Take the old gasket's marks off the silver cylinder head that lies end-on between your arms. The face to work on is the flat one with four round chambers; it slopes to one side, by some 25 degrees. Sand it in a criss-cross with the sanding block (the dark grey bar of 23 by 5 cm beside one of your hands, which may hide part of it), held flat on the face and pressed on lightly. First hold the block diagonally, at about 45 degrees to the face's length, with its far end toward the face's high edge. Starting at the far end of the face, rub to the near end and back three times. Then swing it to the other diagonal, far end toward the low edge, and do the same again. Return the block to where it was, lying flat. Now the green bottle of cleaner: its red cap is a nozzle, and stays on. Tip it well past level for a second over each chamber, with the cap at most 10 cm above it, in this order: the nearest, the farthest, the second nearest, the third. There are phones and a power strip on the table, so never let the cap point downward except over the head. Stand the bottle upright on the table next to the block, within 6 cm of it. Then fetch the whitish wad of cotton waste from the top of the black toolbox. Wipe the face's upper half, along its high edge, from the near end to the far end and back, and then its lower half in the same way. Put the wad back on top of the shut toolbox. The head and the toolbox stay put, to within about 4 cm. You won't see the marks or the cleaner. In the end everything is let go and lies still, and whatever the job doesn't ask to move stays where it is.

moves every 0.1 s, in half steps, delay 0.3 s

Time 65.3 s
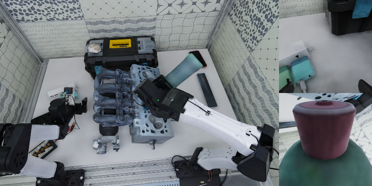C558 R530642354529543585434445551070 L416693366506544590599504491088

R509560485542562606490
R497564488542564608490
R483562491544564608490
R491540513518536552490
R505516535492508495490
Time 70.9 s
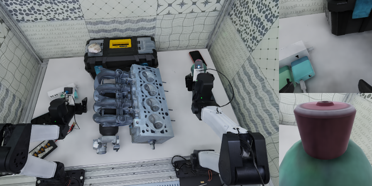C558 R574664383526529592595474481070 L416693366506544590599504491088

R499510532528488524490
R490500523525488516490
R483502515519488512490
R479502508513488507490
R480502504509488507490
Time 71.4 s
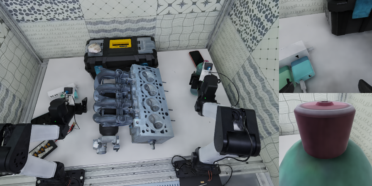C558 R581672391522523595598495479070 L416693366506544590599504491088

R482502503508490507490
R482502503506490506490
R484502503506490506490
R484502503506490504490
R486502503504492504490
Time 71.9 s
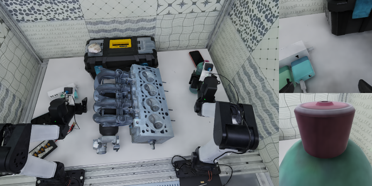C558 R581672392520519596598497480070 L416693366506544590599504491088

R488500501502494502490
R492502501
R496502500
hold
hold
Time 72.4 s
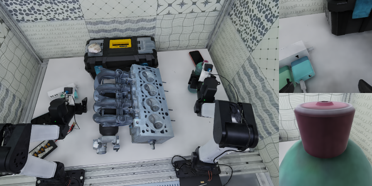C558 R579672392516517597599500483070 L416693366506544590599504491088

hold
R500500500500500500519 L500488502
R500500500500500500519 L500476504500496500500
R499500488500500500517 L499440508500492500500
R498502474 L499404516502488498500
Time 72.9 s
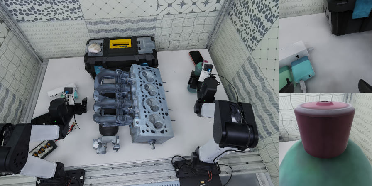C558 R579672392516517597599500484070 L416693366506544590599504491088

R493498435 L494376520500484498500
R487480407 L491376513494480498500
R503472392500506500500 L491390507486476497500
R519480391496510500500 L492402503480476496500
R531504418490514501500 L497412514478472496500
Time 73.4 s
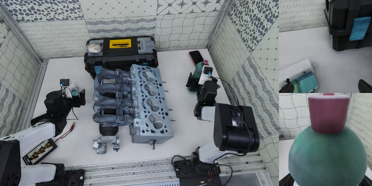C558 R578672386515516598599500484087 L416675370502538592600505495088

R529526442484512503500 L504416524480470496500
R516540471482508505500 L522438550480468496500
R509544485482504505500 L537468569480464496500
R505534490486502503500 L546506584480464498500
R505524492488502501500 L549522588482464499500
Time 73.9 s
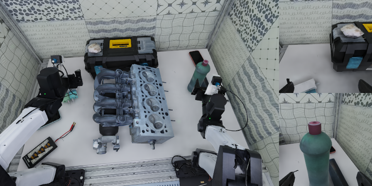C558 R581663370521509597598500479087 L419647377492538592600501508088

R505522492490502501500 L549524590486462499500
R502520494490502501500 L551516594492462499500
R502514494494502502500 L547512586494466500500
R502508496 L542516578494468500500
R502504498 L522516552492472501500
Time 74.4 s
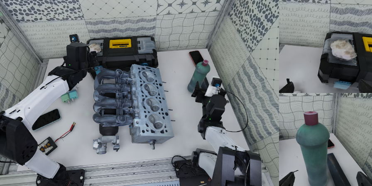C558 R581666369522514597598501478087 L434645398479546586597501523088

L512518531492478501500
L496520506492484503500
L490516495492488503500
L491516493494492504500
L492512495496494504500
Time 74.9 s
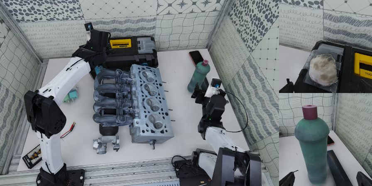C558 R581668368522517596598500478087 L444645413469547583593498536088

L494514498496494504500
L496514498496496504500
L496512498496496504500
L498510498
hold
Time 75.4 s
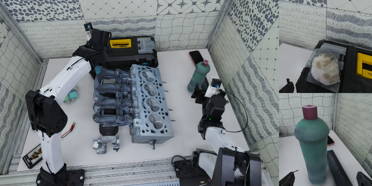C558 R581668368522517596598501478087 L443645412466548581592499539088

hold
L500496502
L502496502
hold
hold
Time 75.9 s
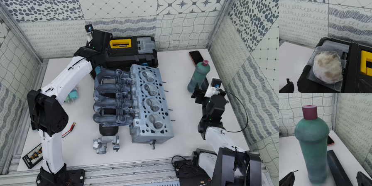C558 R581668368522517596598501478087 L442647412464549580592502540088

hold
hold
hold
hold
hold
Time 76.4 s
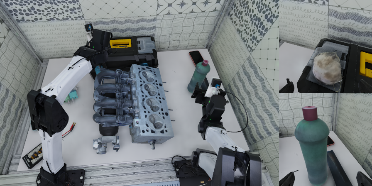C558 R581668368522516596598501478087 L442647412464548580591501540088

L500512504
L499524508500496500500
L494546526
L489566541500494500500
L480566553
L473556558
L468526550506496496500
L475502542508500497500
L486502525
